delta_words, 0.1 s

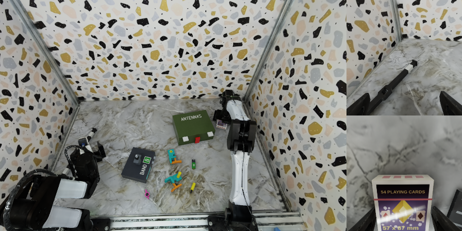R 306 870 670, 6 98 19, 95 0 -31, 77. L -420 763 435, -45 22 87, 89 11 43, 93. Camera 884, 0 77 64, 100 0 0

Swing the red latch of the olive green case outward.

R up 19 near 4 tipright 1 open 1 L right 0
